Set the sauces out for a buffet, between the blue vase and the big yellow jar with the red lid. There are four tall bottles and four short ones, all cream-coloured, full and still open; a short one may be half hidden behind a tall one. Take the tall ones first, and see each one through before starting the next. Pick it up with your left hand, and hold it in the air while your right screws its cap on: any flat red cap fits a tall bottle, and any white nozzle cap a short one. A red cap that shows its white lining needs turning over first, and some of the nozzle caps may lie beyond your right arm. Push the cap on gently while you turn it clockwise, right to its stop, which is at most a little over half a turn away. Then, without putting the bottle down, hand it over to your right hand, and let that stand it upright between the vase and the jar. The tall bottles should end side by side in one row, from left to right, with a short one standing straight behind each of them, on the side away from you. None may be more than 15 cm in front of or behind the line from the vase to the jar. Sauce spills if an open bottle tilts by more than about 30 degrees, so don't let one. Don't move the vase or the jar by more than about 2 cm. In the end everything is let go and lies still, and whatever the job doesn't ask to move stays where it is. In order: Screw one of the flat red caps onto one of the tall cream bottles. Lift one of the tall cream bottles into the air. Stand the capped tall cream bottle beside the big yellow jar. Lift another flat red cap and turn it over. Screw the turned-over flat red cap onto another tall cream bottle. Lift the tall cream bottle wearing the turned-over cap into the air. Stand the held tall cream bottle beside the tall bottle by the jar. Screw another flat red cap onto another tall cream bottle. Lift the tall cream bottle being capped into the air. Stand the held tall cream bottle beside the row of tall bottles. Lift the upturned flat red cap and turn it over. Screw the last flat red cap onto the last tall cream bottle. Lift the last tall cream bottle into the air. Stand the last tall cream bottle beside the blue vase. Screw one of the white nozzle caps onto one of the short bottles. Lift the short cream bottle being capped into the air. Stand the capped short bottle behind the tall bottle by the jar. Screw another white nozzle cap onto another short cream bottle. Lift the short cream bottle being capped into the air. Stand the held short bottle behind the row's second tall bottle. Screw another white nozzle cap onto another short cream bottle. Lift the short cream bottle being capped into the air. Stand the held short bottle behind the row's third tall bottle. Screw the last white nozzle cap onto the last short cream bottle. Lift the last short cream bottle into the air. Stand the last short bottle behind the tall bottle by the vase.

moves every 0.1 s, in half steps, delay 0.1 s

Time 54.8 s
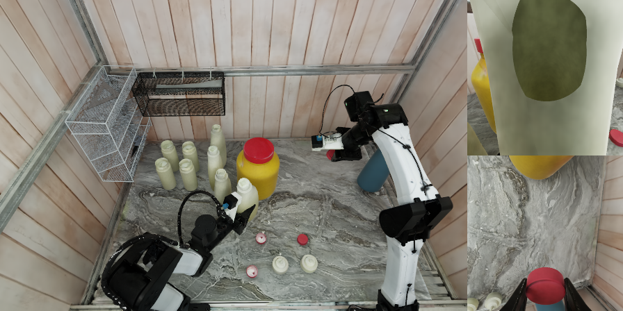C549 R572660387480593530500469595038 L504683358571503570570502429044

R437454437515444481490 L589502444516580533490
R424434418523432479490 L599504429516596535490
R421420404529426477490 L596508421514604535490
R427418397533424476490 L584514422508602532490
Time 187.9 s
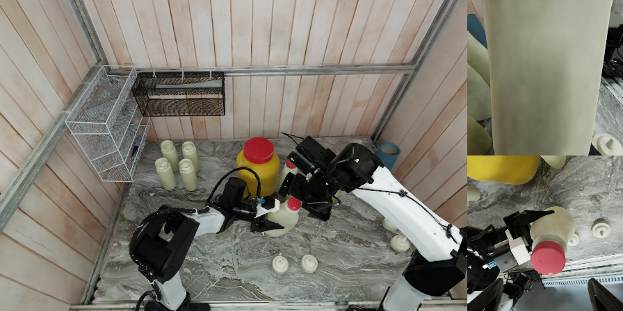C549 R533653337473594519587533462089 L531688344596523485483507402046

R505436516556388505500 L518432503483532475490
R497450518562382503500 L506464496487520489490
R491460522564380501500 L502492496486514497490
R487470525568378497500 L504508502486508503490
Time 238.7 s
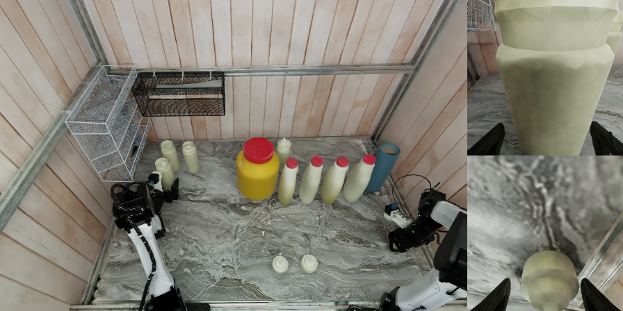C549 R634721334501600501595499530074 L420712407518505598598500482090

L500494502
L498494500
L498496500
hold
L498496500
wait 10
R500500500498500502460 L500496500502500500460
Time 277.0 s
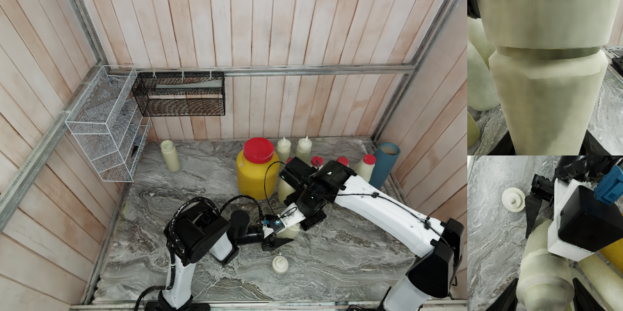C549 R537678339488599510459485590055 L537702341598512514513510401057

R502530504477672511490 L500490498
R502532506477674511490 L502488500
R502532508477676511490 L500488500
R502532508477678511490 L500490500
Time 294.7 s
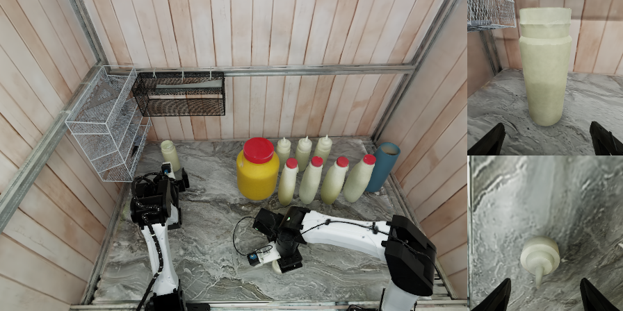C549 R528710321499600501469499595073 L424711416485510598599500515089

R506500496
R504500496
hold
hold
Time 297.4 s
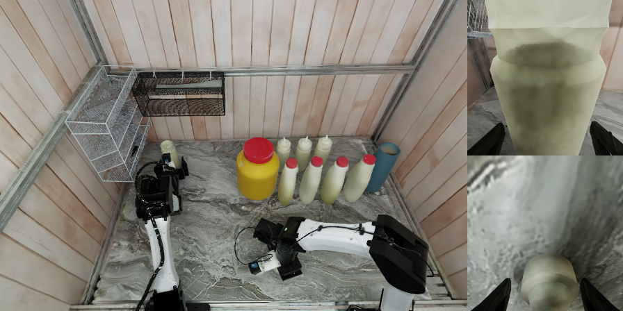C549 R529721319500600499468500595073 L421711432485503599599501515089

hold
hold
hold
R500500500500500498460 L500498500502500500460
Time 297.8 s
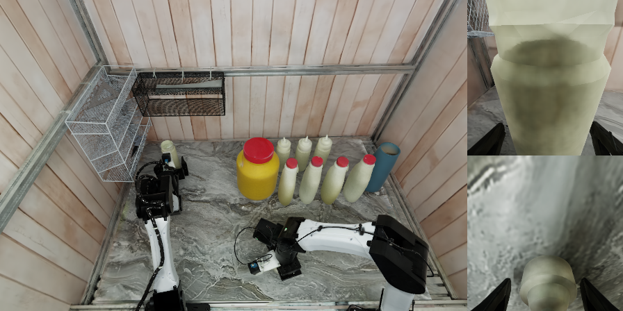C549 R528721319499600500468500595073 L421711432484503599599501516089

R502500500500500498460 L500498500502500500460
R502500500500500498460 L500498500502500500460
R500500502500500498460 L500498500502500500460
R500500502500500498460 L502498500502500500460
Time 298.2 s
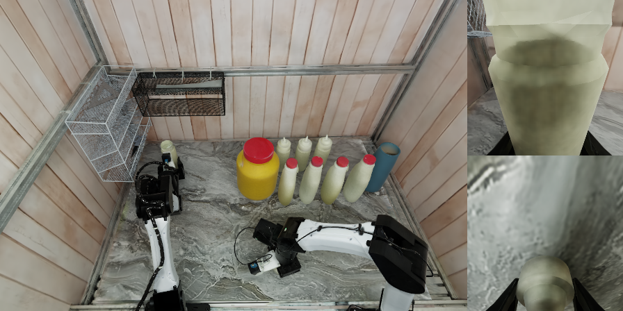C549 R528722319499600500468500595055 L421711432484503599599501516057

R500498502500500498460 L502498500502500500460
R504492500 L502476500
R508486498498500496490 L502452500504502500490
R510468496 L514396497512508503490
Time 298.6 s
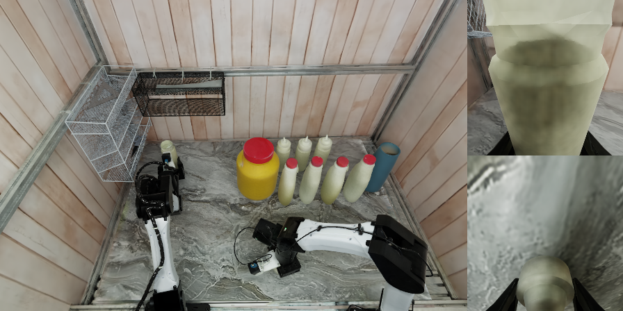C549 R528722319500600499468500595055 L421711432484503599599501516057

R510450496 L524340497520512505490
R504434500 L564336459524526507490
R500420500 L597354425524538509490
R500410502502498504490 L629410392515550511490
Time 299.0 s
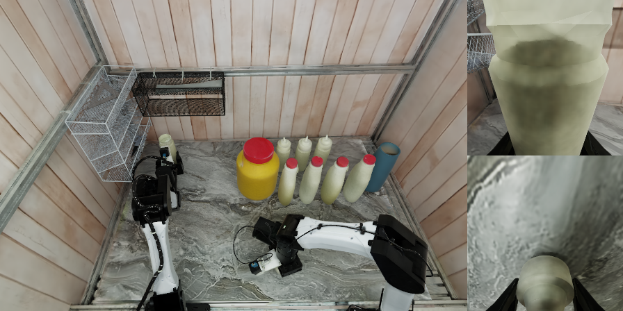C549 R529717318503600497468504595055 L425696428489499599599501511057

R500406504502494504490 L647448385511558512490
R500408506502490506490 L650456381511560514490
R502412508502484506490 L648446379517560513490
R506412510504480508490 L646436375521560513490
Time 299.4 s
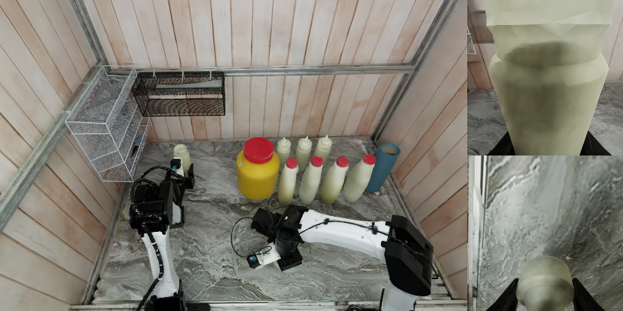C549 R527706319502600498465502594055 L445700409515505599599501485057

R507410512504478510490 L642432373523562511490
R507410514505478512490 L640440371521562511490
R507410518507478512490 L638448369518562509490
R507410520507478514490 L640460369514564509490
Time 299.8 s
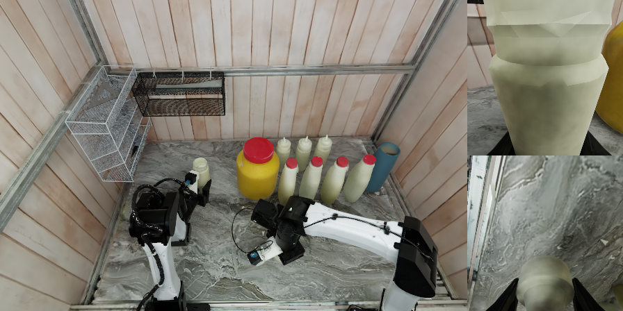C549 R526696322499600500456499590055 L466698390542506590590503457057

R507412520507476514490 L640468369514566509490
R507412522509474516490 L640472379514566507490
R507412522509474516490 L643478387514566505490
R507412522511474516490 L645480393512566505490
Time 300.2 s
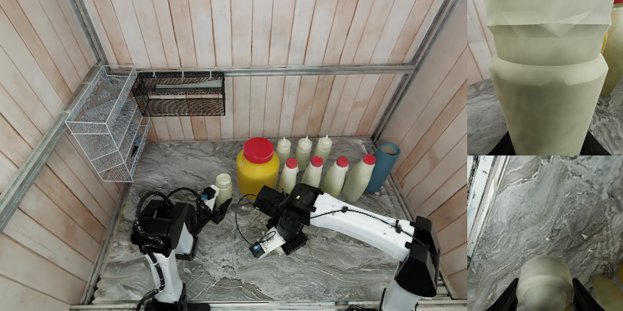C549 R526686325494600503447494584055 L488699372569509572572505431057

R507412524511472516490 L645482393512566503490
R509414524513472515490 L643486395510562504490
R513418525513470513490 L640490403510560504490
R515422527513468511490 L630496418506552504490
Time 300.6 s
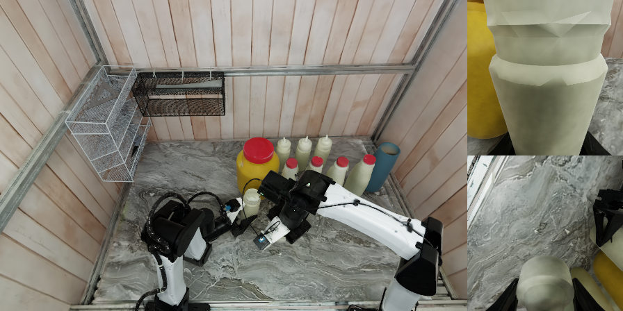C549 R525677329489599507439488578055 L509698358587508549549507413057

R517424529515466511490 L617508428504546506490
R522432531514464507490 L597516435500538508490
R526444531514462503490 L583518440500534508490
R530456533512458497490 L564510451500528504490
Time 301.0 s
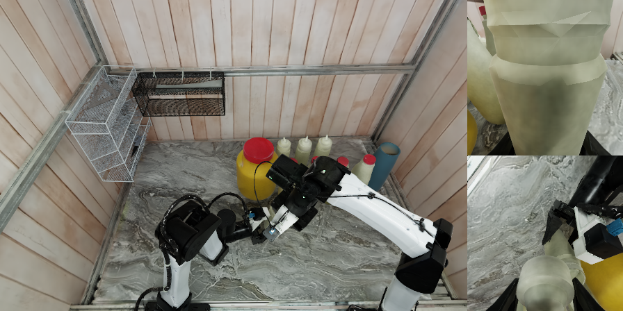C549 R528665335483598512427479566055 L530699347596509526525510404057

R532470533512456493490 L550506460502522502490
R535484530508456490490 L533502468502516502490
R539492528505456488490 L523498473502514502490
R541498526503460488490 L513494479504510500490
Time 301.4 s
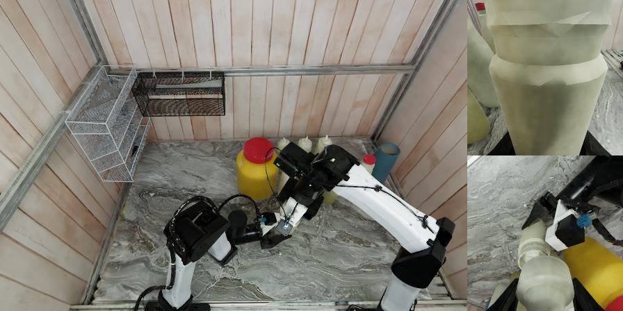C549 R532663339485598513417480552055 L536701343598510519518509402057

R541504522501464488490 L507494484504508500490
R535510512499472488490 L505492486504508500490
R528516505498480490490 L505492486504508500490
R522516499498488492490 L505492486504508500490
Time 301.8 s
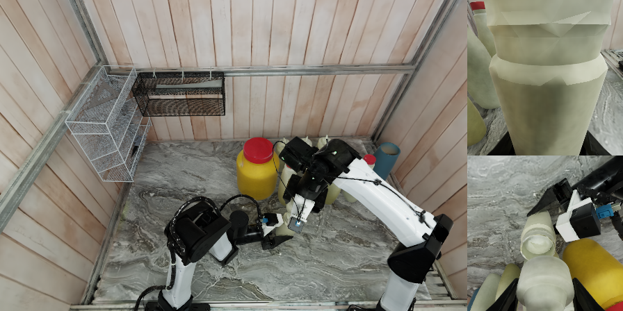C549 R537665343489599511409486538054 L536701343598511518517509402057

R520514497498492494490 L505492486504508500490
R516504501 L503490488504506498490
R514498503 L502490492
R512494505 L502488496
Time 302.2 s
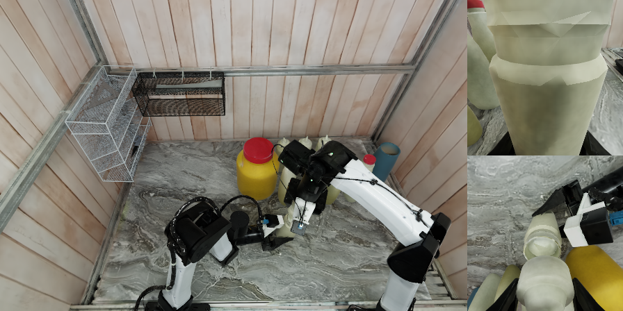C549 R538667342492599508407489535054 L537701341598512516515510402057

R512494505 L500490498
R510492506 L500490500
R510492506 L500490500
R510492504 L500490502
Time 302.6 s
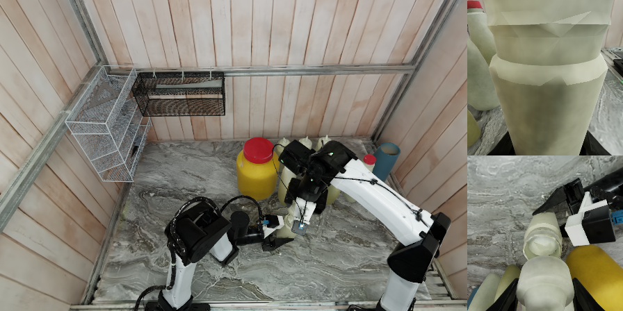C549 R538667342492599507407490535054 L537701341598511515514510401057

R506492502 L500490502
R504490500 L500492502
R502490500 L500494502
R502494500 L500496500
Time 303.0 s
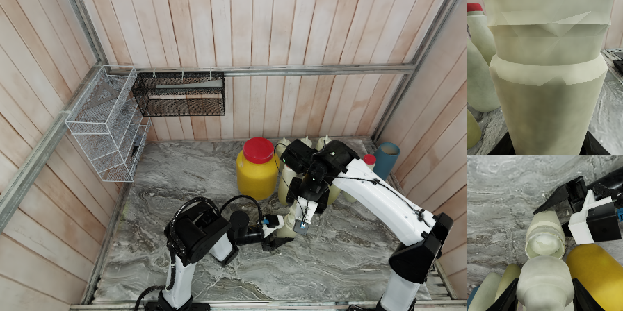C549 R539667342491599508407489535054 L537700341598511515514510402057

hold
hold
hold
hold
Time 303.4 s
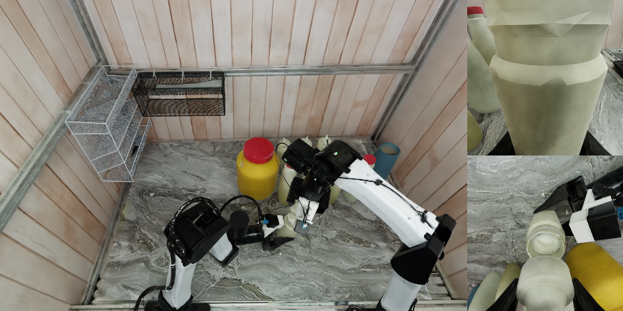C549 R539666342491599509407488535054 L537700341598510515514511402057

hold
R493506488500502498490
R487512475500502496490
R485520473
R483522477
R488526491
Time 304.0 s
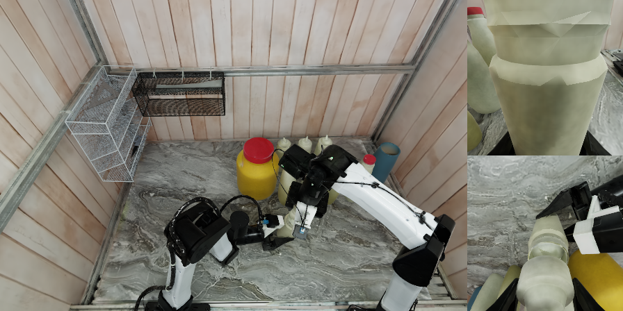C549 R539670339494600508406492534054 L537700341598510515514511402057

R488530501
R488532505
R490536502
R492538502 L500494500
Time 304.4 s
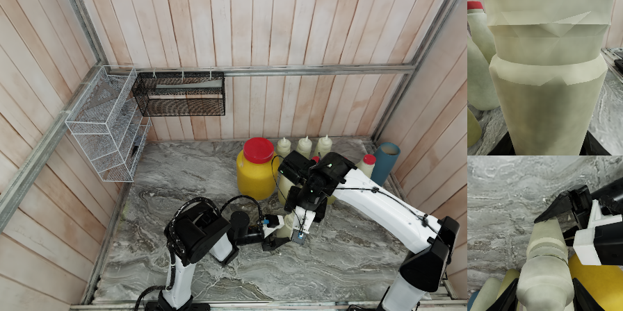C549 R538673339491599510407488535054 L537701341598512516515510402057

R496536504 L500490500
R500530504 L500494500
R502530504 L500494500
R502532504 L500492500
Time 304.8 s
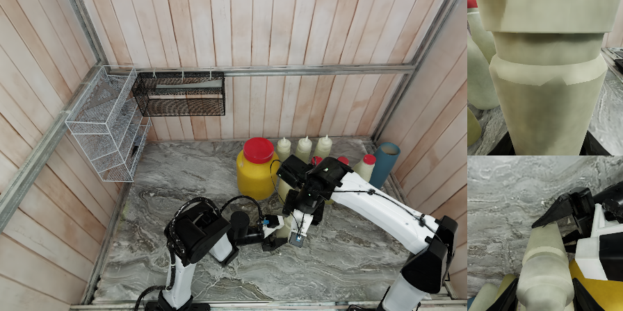C549 R537677339490599509407488535054 L537701341598512516515509402057

R502532504500502494490 L502488500
R502530504494548498490 L502484502506502496490
R504528502488592503490 L502482502506502494490
R502526502484632507490 L502482502506502494490
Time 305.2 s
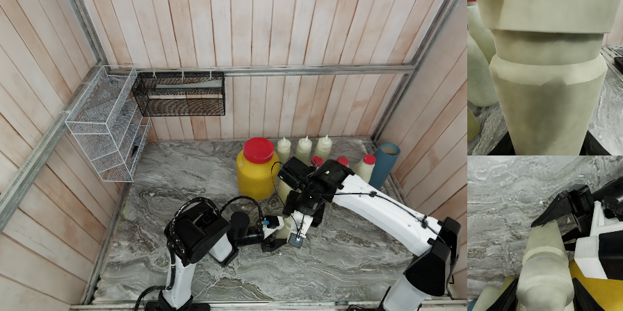C549 R537678339489599510411486542054 L537703341598514516515509401057

R502526502482652509490 L504482500504502494490
R502526502481664511490 L504482500504502494490
R504526504480666509490 L504488500
R506526504480670509490 L502494500
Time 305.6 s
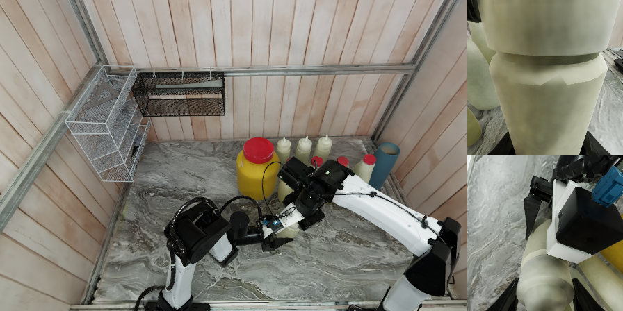C549 R537678339489599510459486590054 L537701341598512516515510402057

R506526504480670509490 L502494500
R506526504480672509490 L502494500
R504526504480672509490 L502494500
R504526504480674509490 L502494500
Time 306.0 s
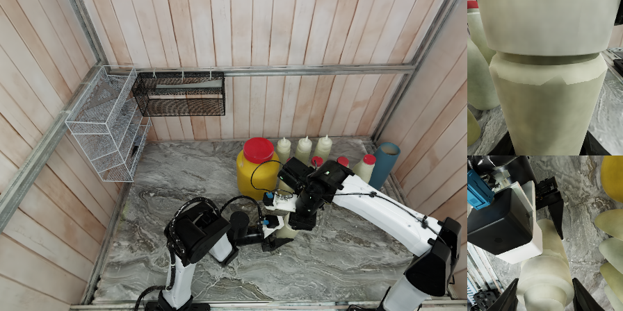C549 R537678338489599510544496590054 L537701340598512515514510401057

R504526506480674509490 L502494502
R504526508481676511490 L502492504
R504526508483676511490 L500492506
R504524508483678511490 L500492506
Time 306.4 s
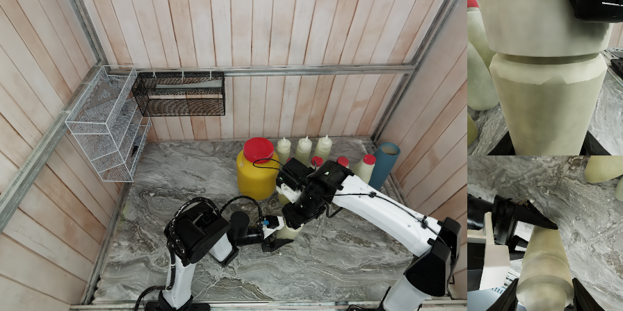C549 R537678337490599508588505548054 L537701338599512510509507401057

R500500500500500500490 L499492528510484500490
R500500500500500500490 L498492542512476499490
R498502506 L496494544512474499490
R500504500496510500490 L497496530506482500490
